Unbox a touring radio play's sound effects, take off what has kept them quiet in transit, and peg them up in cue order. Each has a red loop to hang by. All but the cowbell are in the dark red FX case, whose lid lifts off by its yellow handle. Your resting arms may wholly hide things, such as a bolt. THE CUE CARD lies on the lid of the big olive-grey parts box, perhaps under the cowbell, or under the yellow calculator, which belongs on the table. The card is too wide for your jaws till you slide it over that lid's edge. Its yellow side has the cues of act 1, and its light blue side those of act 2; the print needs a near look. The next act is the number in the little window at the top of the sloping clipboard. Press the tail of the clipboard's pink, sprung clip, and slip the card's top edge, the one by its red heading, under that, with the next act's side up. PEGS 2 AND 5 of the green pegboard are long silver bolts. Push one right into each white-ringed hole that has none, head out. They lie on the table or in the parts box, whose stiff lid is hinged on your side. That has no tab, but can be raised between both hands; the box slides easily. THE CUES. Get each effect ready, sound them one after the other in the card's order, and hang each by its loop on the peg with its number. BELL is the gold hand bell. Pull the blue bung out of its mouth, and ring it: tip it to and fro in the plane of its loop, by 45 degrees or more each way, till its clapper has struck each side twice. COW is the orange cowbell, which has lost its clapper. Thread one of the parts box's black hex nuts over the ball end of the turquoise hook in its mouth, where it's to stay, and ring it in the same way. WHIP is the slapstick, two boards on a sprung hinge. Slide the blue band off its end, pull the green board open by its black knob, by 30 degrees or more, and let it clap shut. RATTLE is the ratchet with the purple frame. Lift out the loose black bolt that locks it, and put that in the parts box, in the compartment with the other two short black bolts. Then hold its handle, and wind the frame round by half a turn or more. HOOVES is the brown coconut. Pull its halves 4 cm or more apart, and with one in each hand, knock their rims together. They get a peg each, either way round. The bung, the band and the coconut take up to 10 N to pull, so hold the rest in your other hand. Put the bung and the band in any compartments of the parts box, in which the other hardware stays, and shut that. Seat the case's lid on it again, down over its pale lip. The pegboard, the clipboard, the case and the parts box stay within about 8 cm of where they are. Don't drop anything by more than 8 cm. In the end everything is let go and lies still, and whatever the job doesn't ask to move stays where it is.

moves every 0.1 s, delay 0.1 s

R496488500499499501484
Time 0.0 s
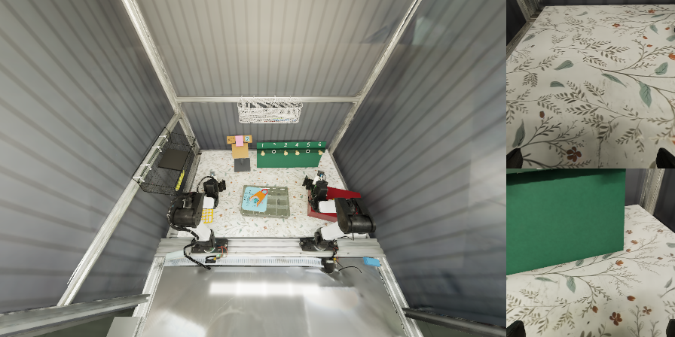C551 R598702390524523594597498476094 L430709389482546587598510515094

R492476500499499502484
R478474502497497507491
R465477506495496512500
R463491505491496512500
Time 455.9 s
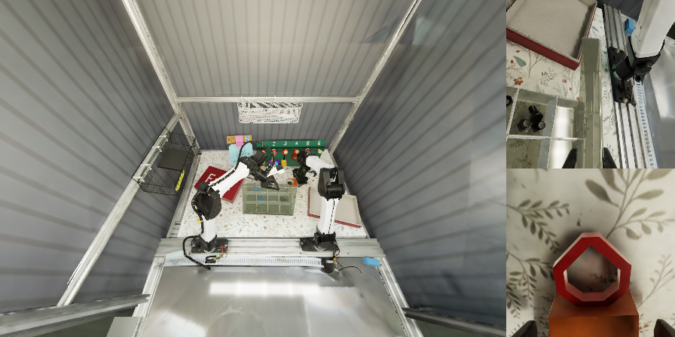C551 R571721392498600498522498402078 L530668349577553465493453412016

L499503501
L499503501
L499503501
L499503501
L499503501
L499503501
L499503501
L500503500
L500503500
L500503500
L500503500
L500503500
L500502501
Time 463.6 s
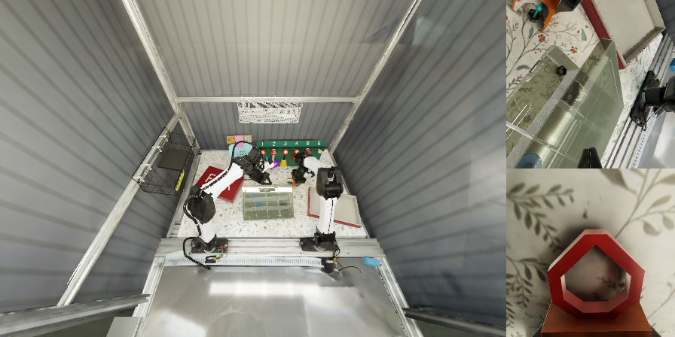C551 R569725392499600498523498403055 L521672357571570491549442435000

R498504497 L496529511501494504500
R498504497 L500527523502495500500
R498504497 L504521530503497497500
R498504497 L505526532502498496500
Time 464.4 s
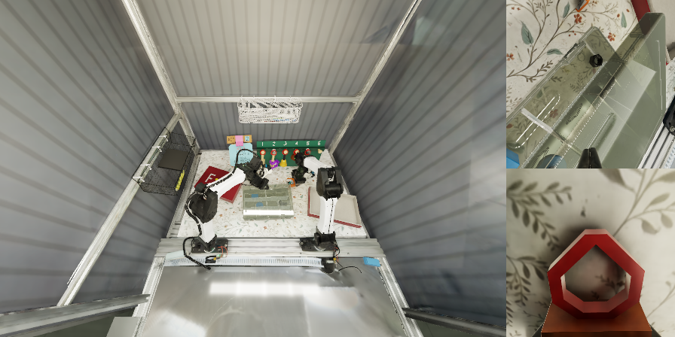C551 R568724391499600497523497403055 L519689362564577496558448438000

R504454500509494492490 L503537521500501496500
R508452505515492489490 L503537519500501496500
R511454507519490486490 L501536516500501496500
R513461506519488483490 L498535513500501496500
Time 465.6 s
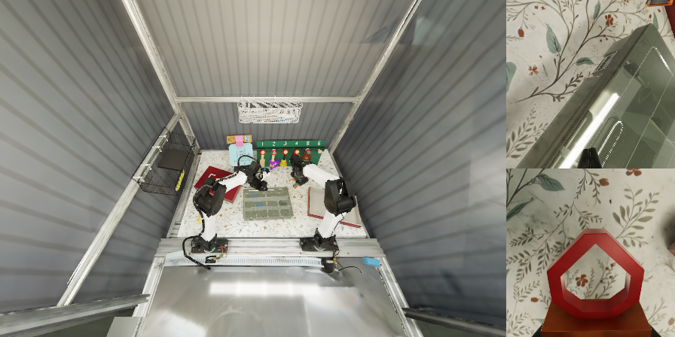C551 R574710388533587536557512419055 L519704368567574497556447437000

R513455524527488480490 L499508500
R513453525528488480490 L498507499
R512451527528489480490 L498507499
R512449528529489480490 L497507498499500503500
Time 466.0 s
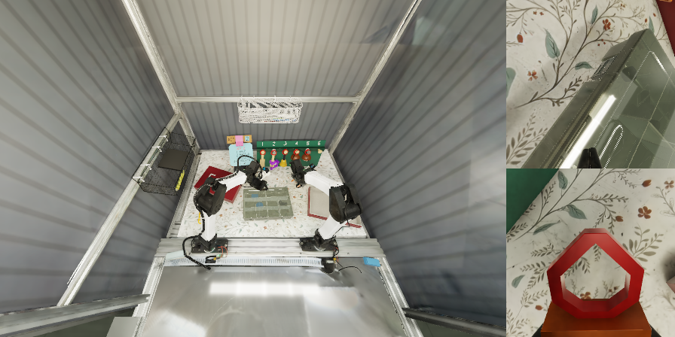C551 R577707390539576552569513429055 L519704369568573496555445436000

R511447528530489480490 L497507498499500503500
R510445528530489481490 L497507498499500503500
R510442529531489481490 L497507498498499503500
R509439530532489482490 L497507498498499503500
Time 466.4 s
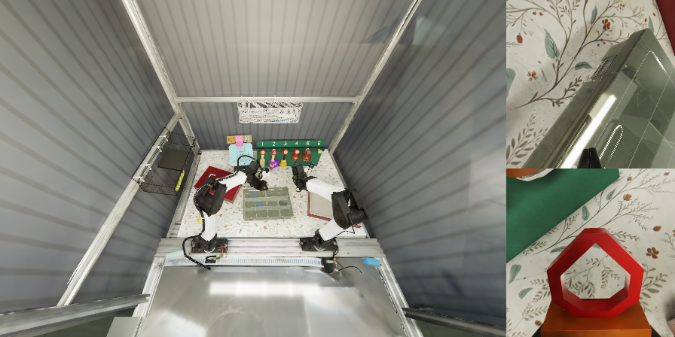C551 R580704393541559569582510443055 L519704369568573496554446436000

R509438529532490483490 L497507498498499503500
R509436528532490484490 L497507498498499503500
R511433527533491484490 L497507498498499503500
R511433525533491486490 L497507498498499503500
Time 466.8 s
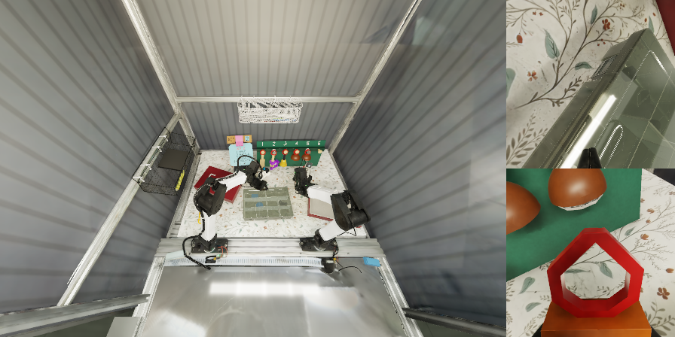C551 R581701397537541583591503458055 L519704369568573496554446436000

R507437522529493490490 L497507498498499503500
R505441520527493491490 L497507498498499503500
R504446518524493492490 L497507498498499503500
R505452516523494492490 L497507498498499503500
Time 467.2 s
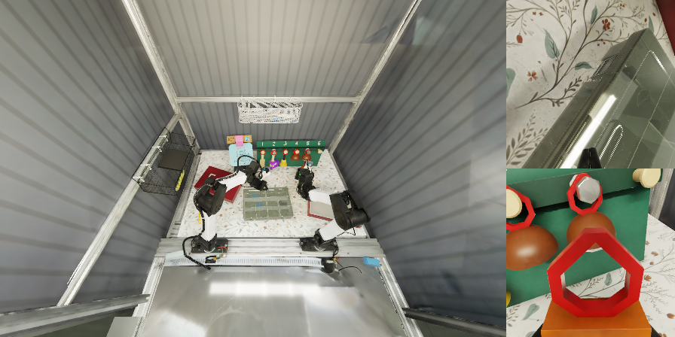C551 R583693402533523592594498466055 L519704369568573496554446436000

R505455514521495494490 L497507498498499503500
R504454513522494494490 L497507498498499503500
R505452512522494494490 L497507498498499503500
R505454510521496495490 L497507498498499503500
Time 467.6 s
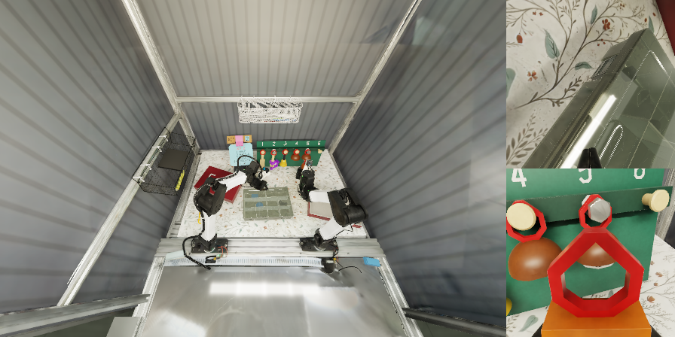C551 R584691405528514595596493473055 L519704369568573496554446436000

R504456508519497498490 L497507498498499503500
R503458506517499500490 L497507498498499503500
R504461505515500501490 L497507498498499503500
R505463505514501501490 L497507498498499503500
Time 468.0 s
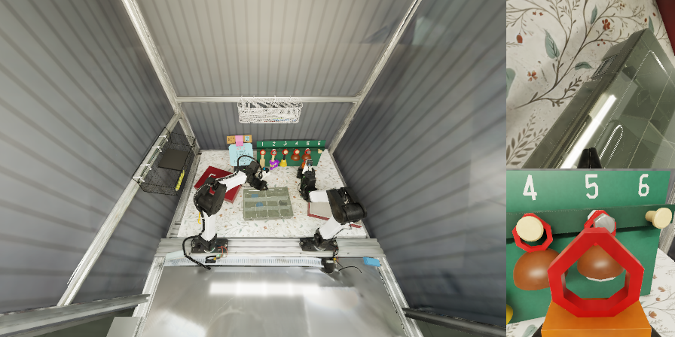C551 R584689406525508596597491476055 L519704369568573496554446436000

R505464505514501501490 L497507498498499503500
R504466504513501501490 L497507498498499503500
R503469504511500501490 L497507498498499503500
R501474503509500501490 L497507498498499503500
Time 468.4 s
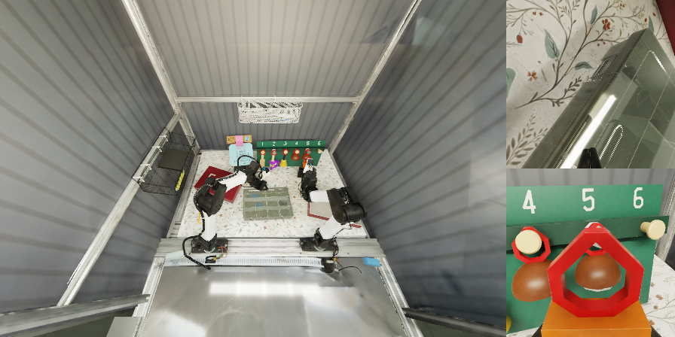C551 R585686407525504597596492475055 L519704369568573496554446436000

R500479503507500501490 L497507498498499503500
R499484502506500501490 L497507498498499503500
R499491501503500501490 L497507498498499503500
R499497500 L497507498498499503500
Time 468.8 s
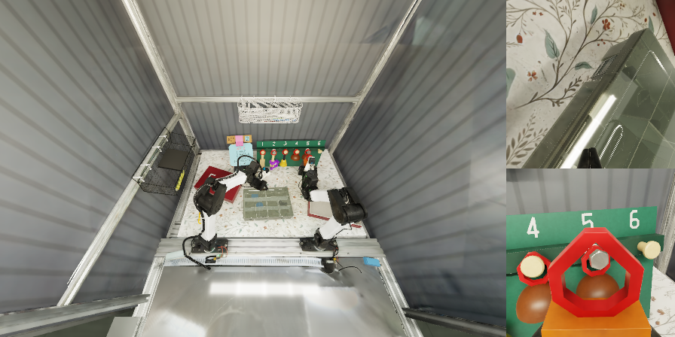C551 R585680408526497597596495474055 L519704369568573496554446436000

L497507498498499503500
R499502500 L497507498498499503500
R500504500 L497507498498499503500
R500505500 L497507498498499503500
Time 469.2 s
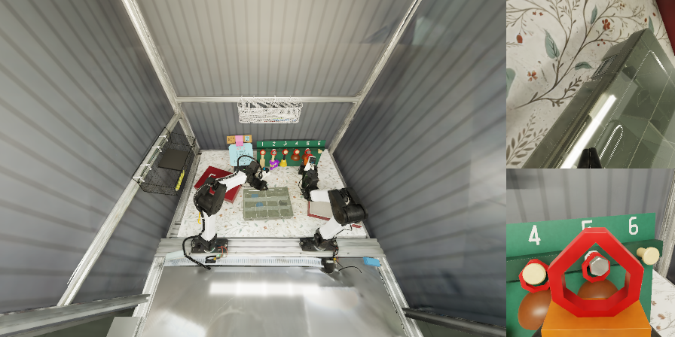C551 R585678408526495597597495474055 L519704369568573496554446436000

R500505500 L497507498498499503500
R500505500 L497507498498499503500
R500504500 L497507498498499503500
R500503500 L497507498498499503500
R500502500 L497507498498499503500
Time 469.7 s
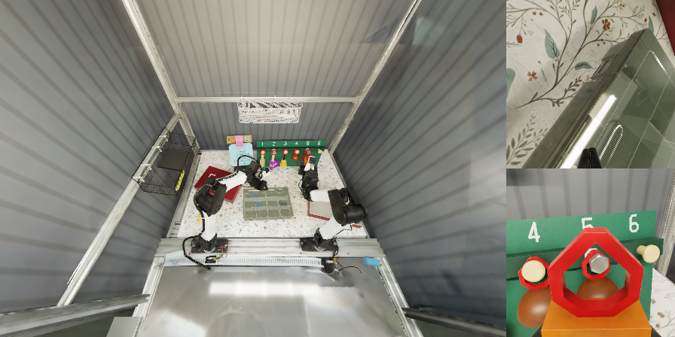C551 R585679408526497597596495474055 L519704369568573496554446436000

L497507498498499503500
L497507498498499503500
L497507498498499503500
R501499500 L497507498498499503500
R502495500 L497507498498499503500
R503494500 L497507498498499503500
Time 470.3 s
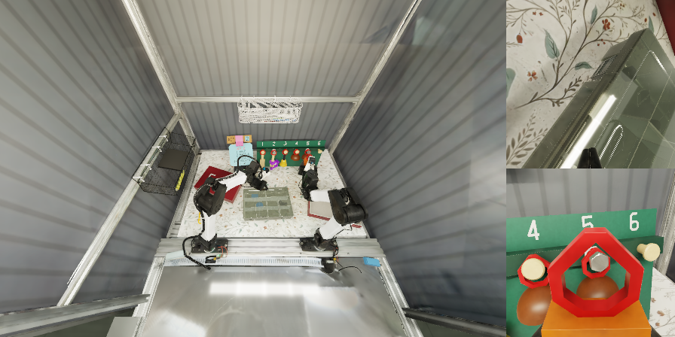C551 R585680408526497597596494474055 L519704369568573496554446436000

R502493500 L497507498498499503500
R502495500 L497507498498499503500
R502497500 L497507498498499503500
R502499500 L497507498498499503500
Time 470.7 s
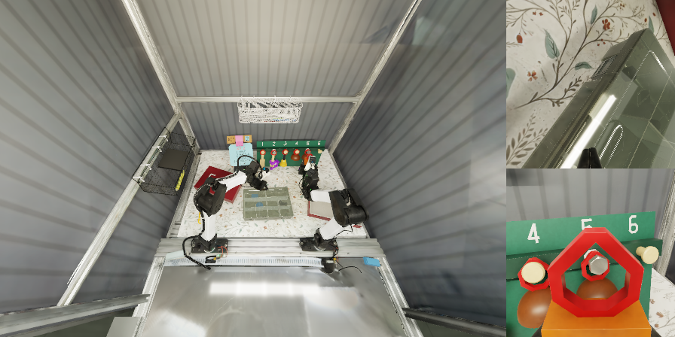C551 R586678408526497597596494474055 L519704369568573496554446436000

R502498500 L497507498498499503500
R501498500 L497507498498499503500
R500498500 L497507498498499503500
L497507498498499503500
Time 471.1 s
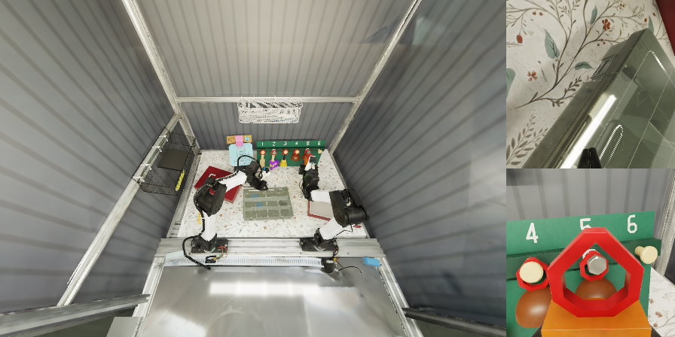C551 R586678408526497597596494474055 L519704369568573496554446436000

L497507498498499503500
L497507498498499503500
L497507498498499503500
L497507498498499503500
L497507498498499503500
L497507498498499503500
R500499500506500522490 L497503498498499503500
R500499500511500544490 L496498498498499503500
R500499500516500562490 L495492498498499503500
R500500500518500571490 L494485498498499503500
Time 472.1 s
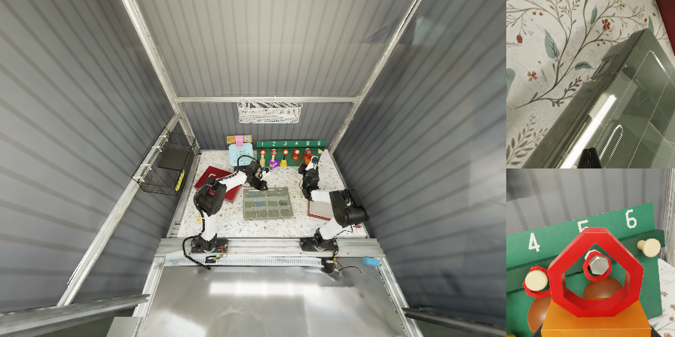C551 R585677408527498596593526475055 L519704369568573496554446436000

R500501500519500575490 L493478498498499503500
R500502500520500578490 L494471499
R500502500514500557490 L489459500
R500502500509500535490 L485448502502500497500
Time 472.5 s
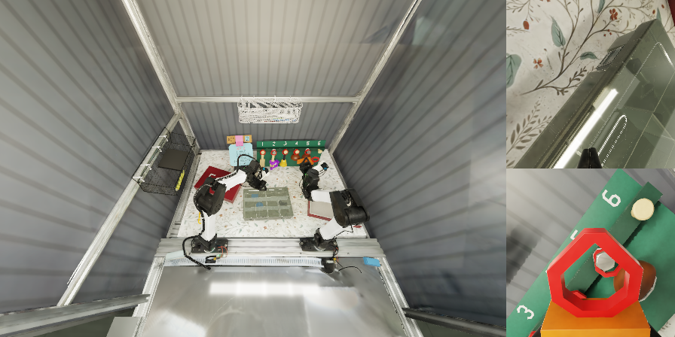C551 R583676409529500596559579482055 L517704368564576494558446439000

R500502500499500497490 L478440498504500495500
R501502500491500468490 L475433492505499493500
R500502500490500463490 L483435490506500492500
R500502500488500456490 L483439483506499491500
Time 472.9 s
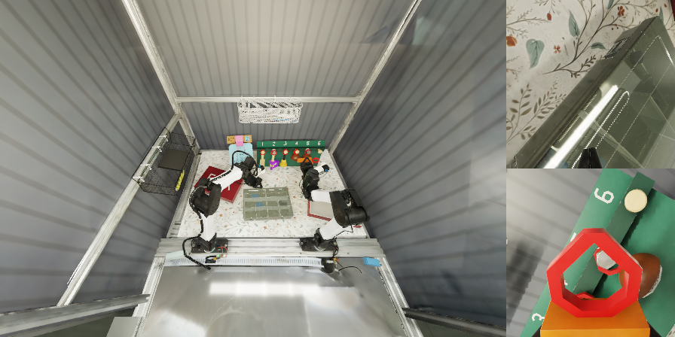C551 R583676409529500596560578482055 L508695369563577497561448441000

R500502500487500451490 L480447476505498490500
R500502500487500449490 L476450472504497490500
R500502500486500447490 L475446472505496489500
R500502500486500446490 L477444473506496488500
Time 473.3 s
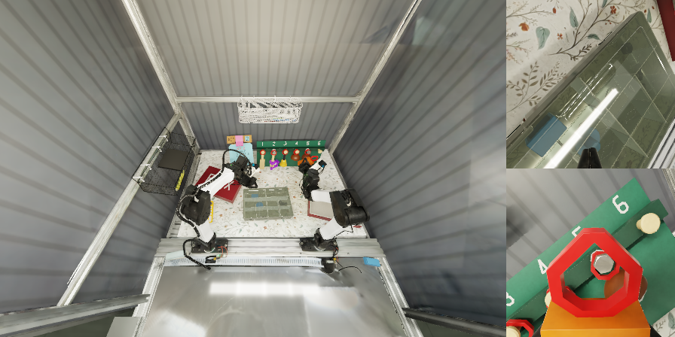C551 R584677408528498596584549476055 L501688364564576501563448442000

R500502500486500445490 L476446471505496488500
R500502500485500444490 L475449469504496488540
R500502500485500444490 L475450468504496488540
R500502500486500444490 L476452467504496488526
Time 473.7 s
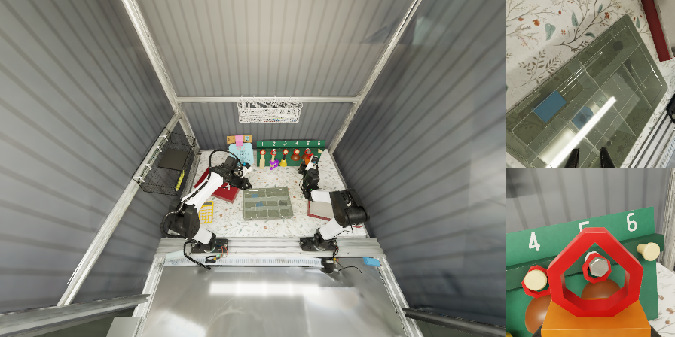C551 R586678408525497597597499474055 L491679358568573509564448444026

R500502500486500445490 L476452466504497488500
R500502500486500445490 L476453465504497488500
R500502500486500445490 L476454465504497489500
R500502500486500446490 L478457464504498489500
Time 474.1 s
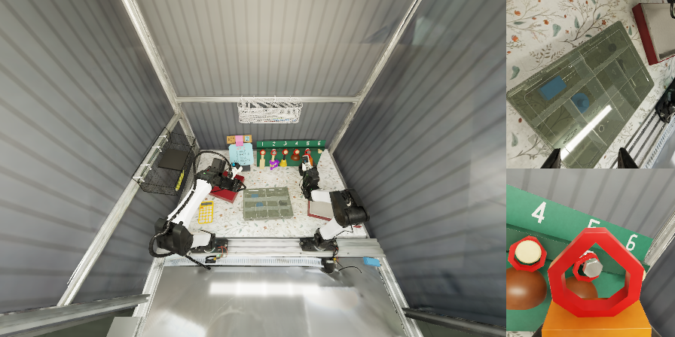C551 R588677408522497597580443480055 L480668351571568519566446448040

R500502500487500449490 L481461466504499490500
R500502500488501455490 L486464468504501490500
R500502500490501462490 L490467471504502491500
R501502500492501470490 L496469475505503491500
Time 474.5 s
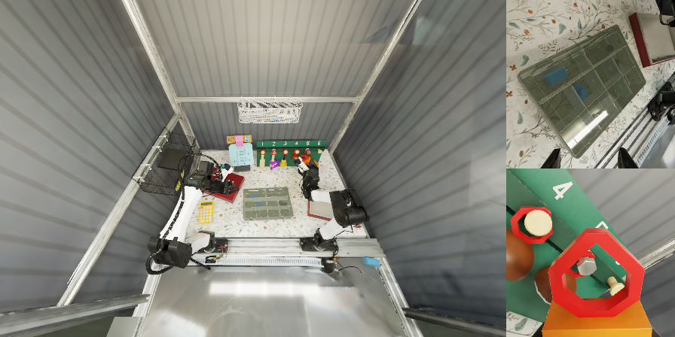C551 R589676407520498598551415488055 L473663346572566523567444452040

R500502500495500480490 L498468478506503491500
R500502500497500488490 L500466480507503491500
R500502500498500493490 L500466482508503492500
R501502500499500496490 L502466482508503492500
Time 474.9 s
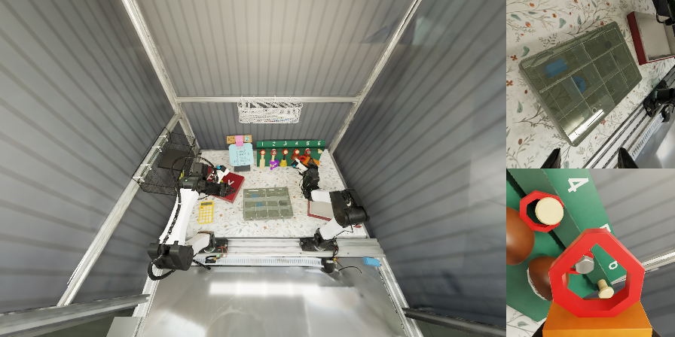C551 R590676407520499598535406492055 L469662343573565523567442454040

L502467483508503492500
L502468483508502492500
L502468483508502493500
R499502500505500522490 L504469485508503493500
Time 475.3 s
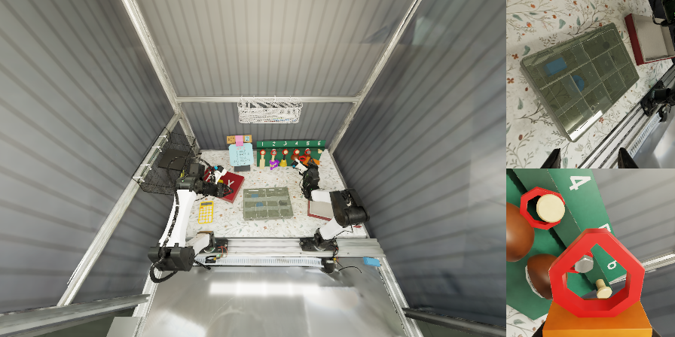C551 R590676407520499598532405493055 L467660341573564524566441454040

R499502500511500544490 L506470486508503493500
R500502500516500563490 L507473488508503493500
R499502500518500573490 L507474488508503493500
R499502500520500578490 L507474489508503493500
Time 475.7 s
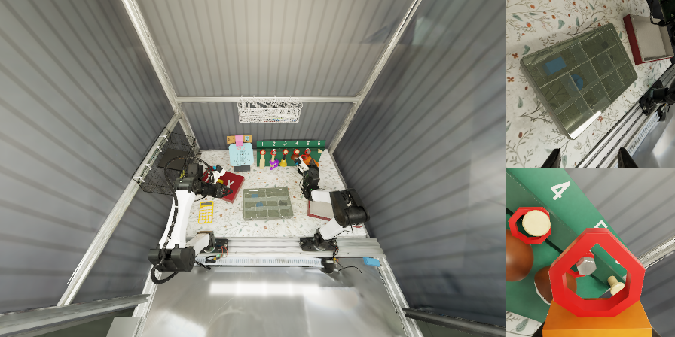C551 R589677407521497598569430483055 L467659340573563524566441454040

R499502500520500580490 L507475489508503494500
R500501500520500582490 L507477491507503494500
R500502500521500582490 L505485494504502496500
R499502500521500582490 L504494497501501497500
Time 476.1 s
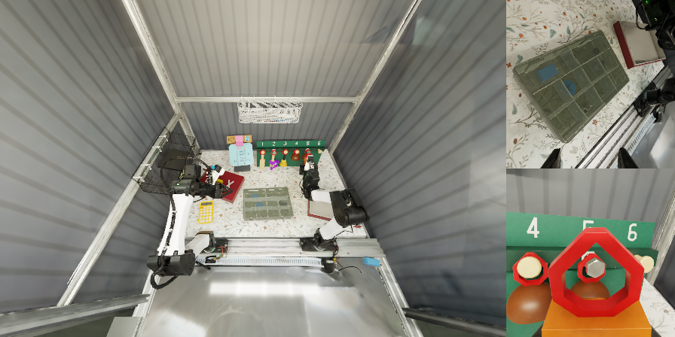C551 R586678408525497597597500474055 L468652338577558527562442448040

R499502500521500582490
R499502500521500582490
R499502500520500582490
R499503500515500560490
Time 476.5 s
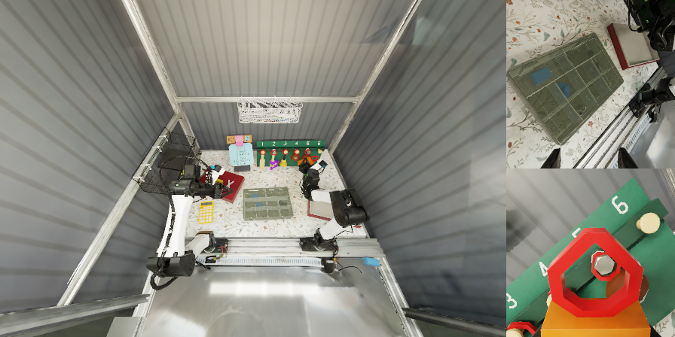C551 R584676409528499596574564479055 L469652337578557527561441448040

R499503500509500538490
R499503500499500498490 L499502501
R499503500491500467490 L499502501
R499503500485500443490 L499502501
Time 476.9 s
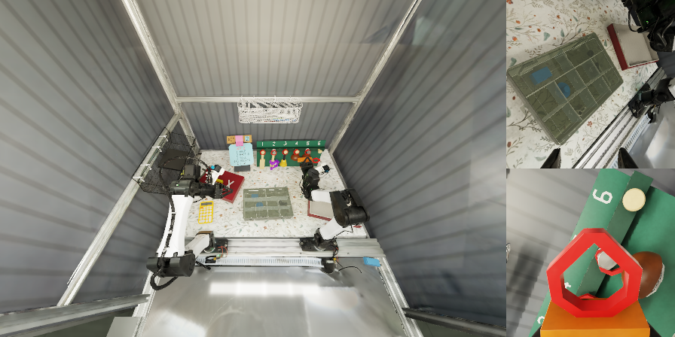C551 R583675409529500596551585484055 L469652337578557527561441448040

R499503500482501431490
R499503500480501425490
R499503500479501422490
R499503500479500421490
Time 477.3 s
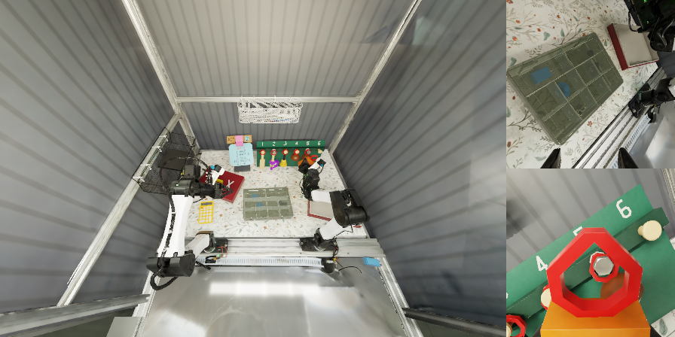C551 R585677408527497596593528475055 L469652337578557527561440448040

R499503500479500420490
R499503500479500420490
R499503500479501419490
R499503500479501420490
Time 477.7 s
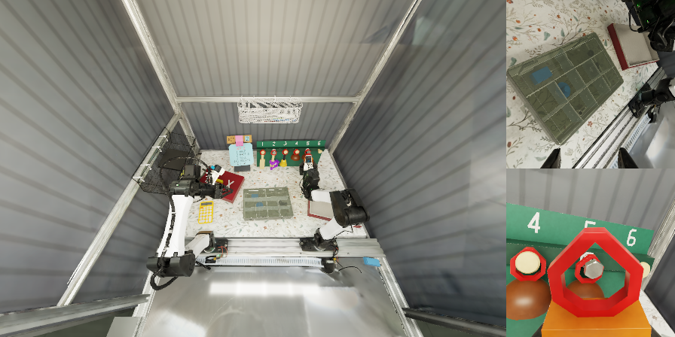C551 R588677408523496597589460477055 L469652338578557527561440448040

R500503500479501420490
R499503500484500442490
R499503500490500464490
R500503500500500504490
